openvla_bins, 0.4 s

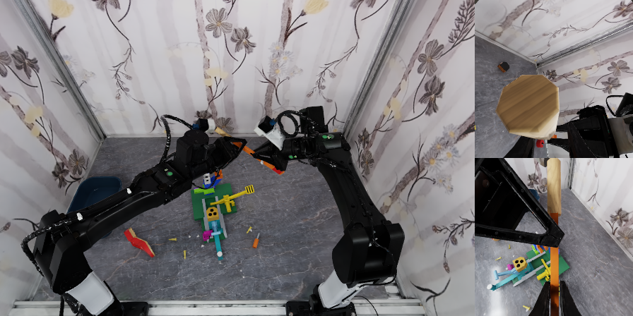R 61 -13 770, -82 10 57, 33 -72 61, 8. L 6 -36 761, 70 -36 62, 46 -43 -78, 30. Camera 903, 0 -64 -77

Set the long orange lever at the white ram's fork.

128 128 127 128 128 128 0 128 128 129 128 128 128 87
